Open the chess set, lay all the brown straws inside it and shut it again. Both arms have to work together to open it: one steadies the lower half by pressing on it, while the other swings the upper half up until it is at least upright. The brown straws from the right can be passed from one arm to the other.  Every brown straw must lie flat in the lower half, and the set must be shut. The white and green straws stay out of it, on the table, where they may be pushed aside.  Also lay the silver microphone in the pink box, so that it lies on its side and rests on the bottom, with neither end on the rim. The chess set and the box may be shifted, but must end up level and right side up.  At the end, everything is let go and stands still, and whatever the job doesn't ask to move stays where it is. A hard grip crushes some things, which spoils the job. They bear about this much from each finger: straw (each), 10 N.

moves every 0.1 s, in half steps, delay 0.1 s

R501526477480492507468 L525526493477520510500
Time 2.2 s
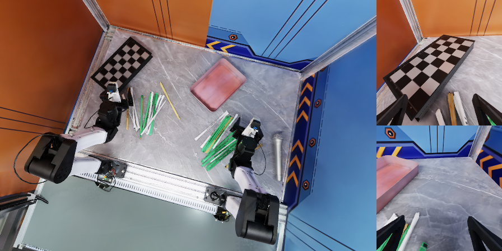C581 R573703289538539584591498459095 L414700333496533594599514499094

R502552453462486513468 L549550485453540520500
R530542421451486519482 L572544493440556525460
R553526401445486523500 L584522502438566524460
R576506388444488527500 L586516501436570526460
R579498385440486530500 L582522490431572526460
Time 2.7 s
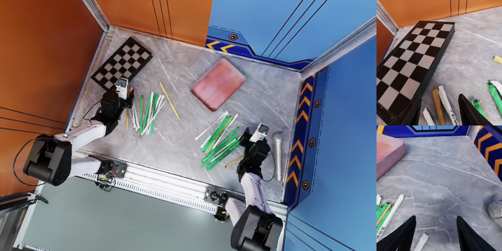C581 R583706277534558573591497459062 L424704335513556582594520472050

R577506385441486532500 L578536482426572528460
R570510386443484533500 L575548474421572530474
R557518402452484532500 L582548479425572530491
R545522417460484529500 L587538488430570528500
R520522439474486522500 L591542489442562522500
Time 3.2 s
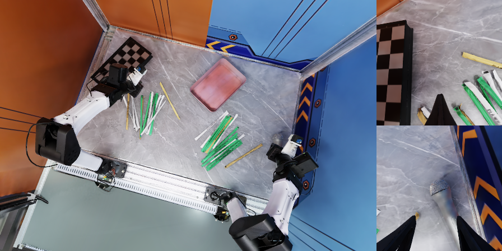C581 R608703257528581552590497456062 L440705343529583548571515431000

R507516457482488517500 L586546490449552518500
R494508478491488511500 L559546477462536515500
R492500493497490507500 L538538475470526509500
R491496501500492506500 L515522469480516507500
R492496503502494505500 L507508477486510503500
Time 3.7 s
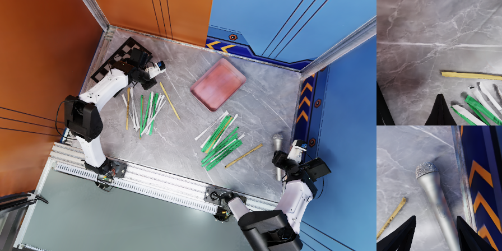C581 R611705250521588544591499459062 L455712346530593521551504414000

R494494504502496505500 L505502483491506501500
R496494505 L507500488494506500500
R497496503 L506500490494506500500
L508500490494506500500
L508500490496504498500
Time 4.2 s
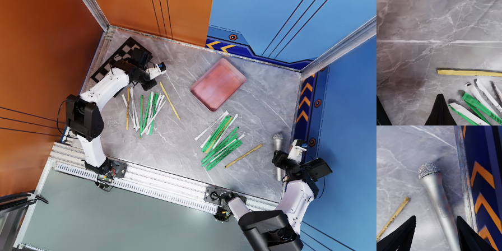C581 R611705251518587545592501461062 L455712345529594518549502413000

L506504491
L503504493
L500504496
L497504497
L497504497
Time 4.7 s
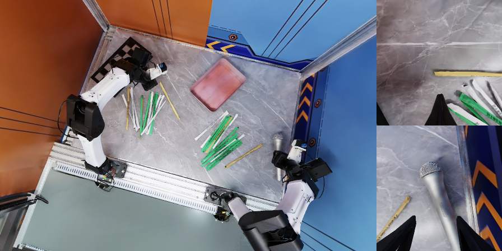C581 R610705251517588545592502461062 L456712344530594516547500412000

L496504498
L496504498
L498504499
hold
hold
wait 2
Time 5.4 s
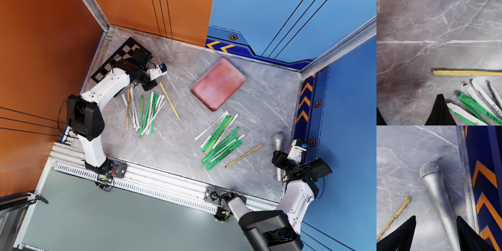C581 R610705251517588545592502461062 L456713344530594516547500412000

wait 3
R521514513503498493500 L502518505502500501504
R540530525505498487500 L505536509503500499500
R535558521505498489500 L504550506500498500500
R519576512502498494500 L501556503
R499572502 L518542499
R493560497498498499500 L534524497500498500500
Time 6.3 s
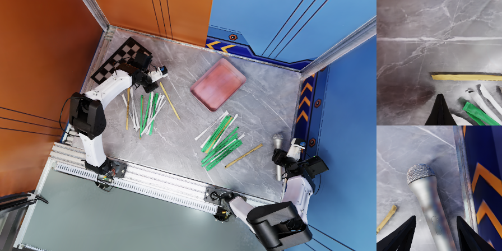C581 R614714253519587546592500462062 L456720343530594515547499412000

R496532498 L554508496
R500516500 L565502494
R496510498501498498494 L570498498
R493512497500498500494 L569498500501494503500
R489514495497498501488 L566500501501494503500
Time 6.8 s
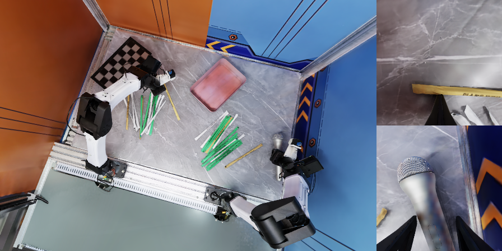C581 R615718253520586546592500462058 L467722341531594514546498411000

R489514495497498501488 L562498502498492504500
R484516491496500505488 L559502498498494506500
R482514491495500507488 L559506498498494506500
R482490491494500509488 L554508496498496506500
R479468487494500509488 L547510495498496506500
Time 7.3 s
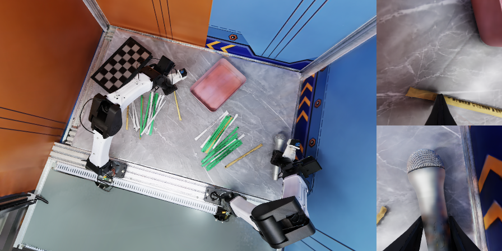C581 R614719253519587546593500462037 L481721342532593516546500411000

R488430493496500505488 L525512493495496507500
R498394499501500498488 L507508494495496507500
R512386507504500491494 L483482500498496506500
R514400508504502491494 L470466501
R504440502502500496494 L439438495500500506500
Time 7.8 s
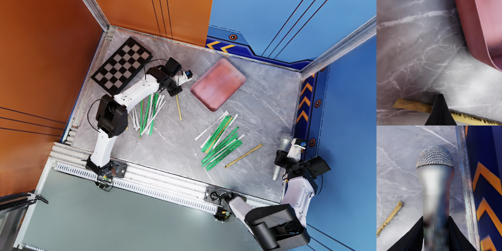C581 R614708253518587546593501463034 L486723340531594514545499411000

R497468497500502500504 L411410485500504506500
R497478497 L367386491501510509500
R500476500 L348368503507514509500
R503474503 L332392516507524516500
R503474503 L323428516504532523500
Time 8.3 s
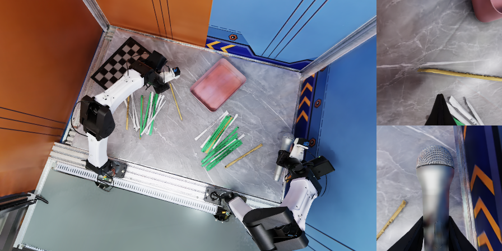C581 R613705252517588545593502462034 L467710340527596512543500410000

R506474502 L319464519498540532500
R507478503 L317480520496544535500
R507486503 L318476527498546536540
R504496502 L320482528498548538540
L317494525494548541540
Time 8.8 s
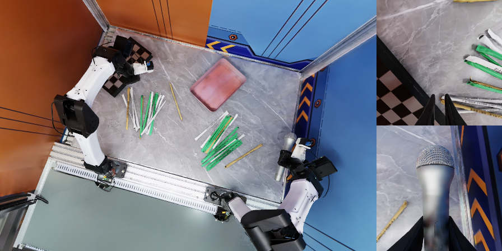C581 R614702253519587546593500462034 L433703347514598511525507403027

L316500522492548542540
L318502523492544540540
L322498524494542536523
L336500520493536532507
L353502516493532527500
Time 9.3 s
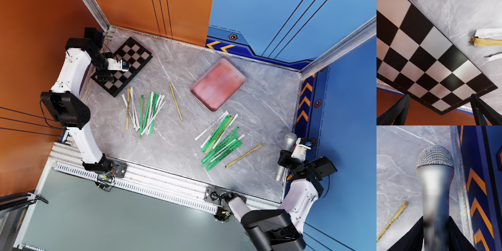C581 R614702252519587546592500462034 L398704355496599510501510401088

L370508505491524522500
L383512502490520520500
L408512497492514514500
L428508497493510512500
L457502495494508509500
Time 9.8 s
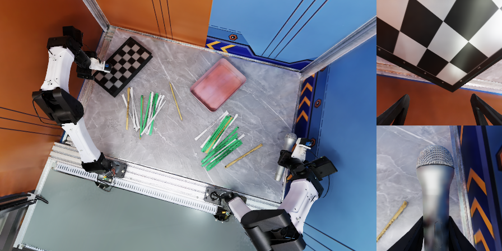C581 R614702252519587546592500462034 L375706358487599509490507401089

L477498497497506507500
L486496497
L488496497
L489496495
L490496494
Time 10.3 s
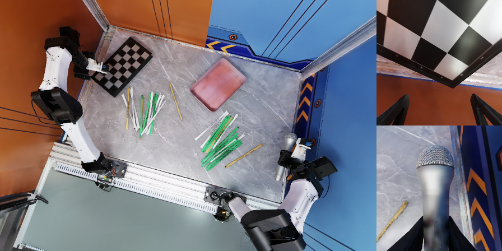C581 R614702252519587546592500462034 L372707358485599509486507401089

L491496494
L491496494
L493496495
L495498496
L497500497
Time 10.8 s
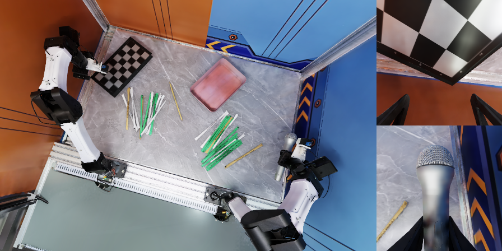C581 R614702252519587546592500462034 L371706358484598509486506401089

hold
L501504498
hold
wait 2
R491498518499508502500 L500520506503500499500
R480496533500518504500 L497540512505500498500
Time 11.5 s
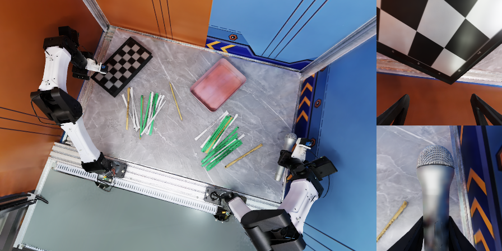C581 R614702253519587546592500461034 L371706358484598508486506401089

R448492574500520504500 L501564507502500496500
R424488603502522505500 L506574500
R406482624505522504500 L524558514505502493500
R404478629507526503500 L543540528508502490500
R411474632507528503500 L563518547514504486500
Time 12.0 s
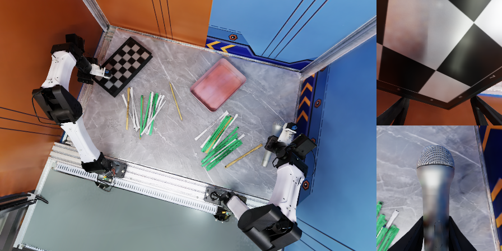C581 R598702271517588544591503459034 L371717356484599505487503401089

R417476639507530503500 L578508553515504484500
R417488641505530504500 L591502557516504481500
R413498635503528503500 L601502559518502477500
R410506630498528504500 L609506551515498474500
R410510625497526503500 L613506546513494473500
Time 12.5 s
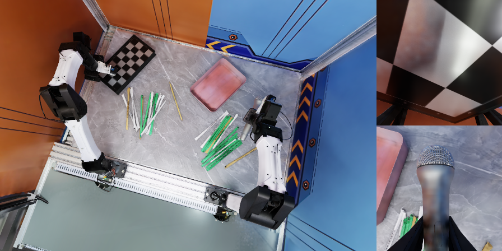C581 R575699301518587546588507453034 L379719363489599509485508401089

R412516622495526502500 L619506531510490476500
R409522616493524501500 L622504518505486478500
R411520617496520500500 L625504501500482478500
R414520621498518499500 L623504490495480481500
R432528604501516498500 L618506477490476481500
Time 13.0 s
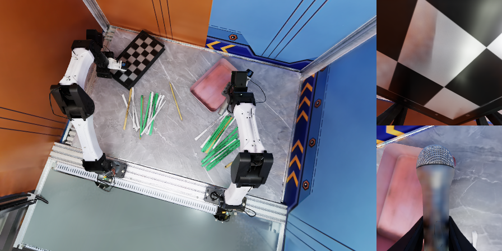C581 R553700331518587547585511448034 L394719367494599513493512401090

R450536585503514497500 L613506466487472484500
R480566539497512497500 L610506458484470485500
R498584510493510495500 L609506456484470487500
R511590494491508494500 L608506453486470488500
R514588493494506493500 L606508452487468488500
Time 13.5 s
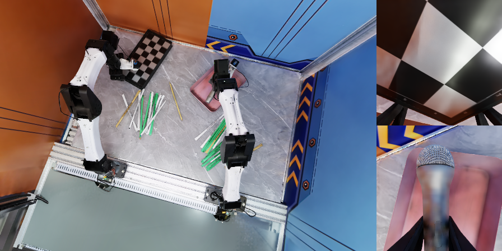C581 R541707345517586548583514445034 L410719362496600507509507401090

R513578495494506493500 L605508448487470488500
R512566496496506494500 L603508443489470489500
R511546500499504493500 L601504442490474487500
R512532498499504493500 L599498443492478488500
R512524498499504493500 L592488453496484488500
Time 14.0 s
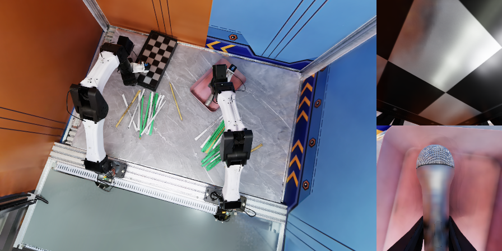C581 R542717344518587546582512444034 L423722355495600501527502404090

R512524498499504493500 L583480460501488487500
R512524496497504492500 L563476474503492488500
R511524494496504494500 L548478483503498488500
R509524493496504494500 L524466478500500489500
R507520494 L509456467497500490500
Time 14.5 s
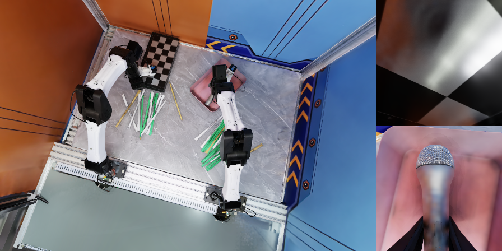C581 R543718344520586546582511444034 L430723351496600499533500406090

R503510497 L507432468499500491500
R505506498 L506410479504500491500
R503508499 L510406491507502492500
R501506498 L513410501510502491500
R499506497 L514426503510502491500
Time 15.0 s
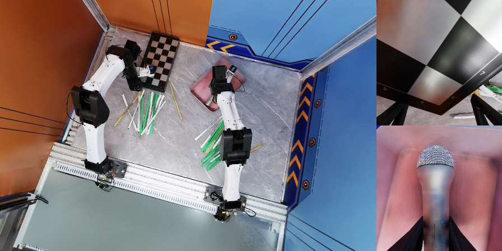C581 R543719344522586546581510443034 L430717347497600496533498406090

R499506497 L513444499507502492500
R499506497 L510452496507502494500
R500506496 L512454498507502494500
R500506496 L512454503507502492500
R500506496 L512454503509502493500
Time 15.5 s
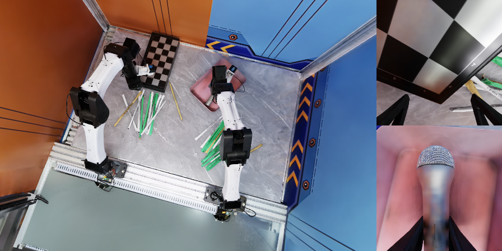C581 R544719344522586546581510442034 L430714347497600496533497406090

R499506497 L511460505509502493500
R500506496 L508470501506500496500
R500506496 L504490500
R500506496 L503508499
R499506497 L501512498
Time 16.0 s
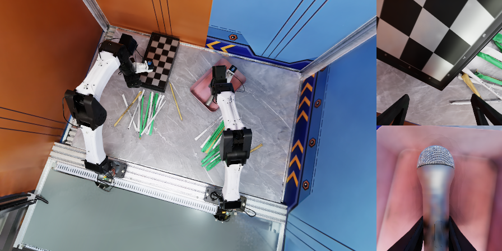C581 R544719344522586546581510442034 L431707347500600501533501405090

R499506497 L500512500
R499506497 L500512500
R501506498 L500512500
R501506498 L500512500
R499506497 L500510500
R499504497 L500510500
R499504497 L500510500
R499504497 L498512499
R499504497 L498508499
R499504497
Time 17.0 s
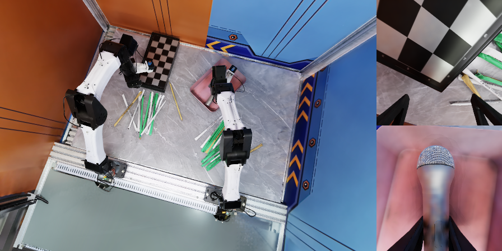C581 R544719344522586546581510442034 L431708347500600500533500405090

R501504498
R499504497
R499504497497498501514 L504496506493478480500
R499504497497498501513 L510494513485456462500
R500502494497498501509 L507492531480436444500
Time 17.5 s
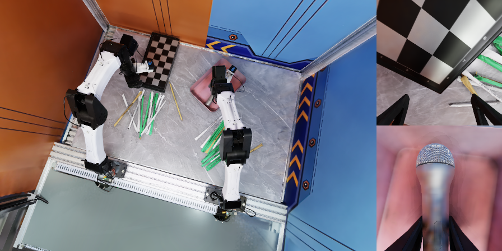C581 R544720344522586545581509442041 L432708348504600499536498407090

R499492493497500501500 L493494543477424434500
R498468484 L490494546474420431460
R496446477 L495492545476418427460
R485410474499496502500 L501490550477422428460
R475374470502494501500 L502490553479424429460
